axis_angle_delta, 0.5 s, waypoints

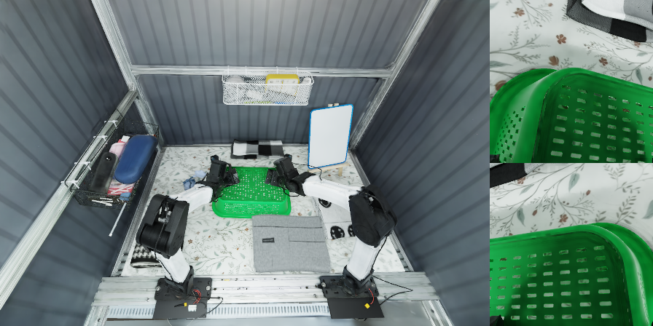R 429 -78 102, 67 11 -73, -11 -96 -24, 90. L 439 164 100, 74 -18 -65, 8 -93 35, 90. Camera -131 90 864, 65 -1 -76, -1 -100 1

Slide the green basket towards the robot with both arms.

right position: 1.7 -0.7 4.0; rotation: 0.45 -0.87 -0.20 3.9
left position: 0.8 1.5 0.3; rotation: 0.13 -0.59 0.80 2.3
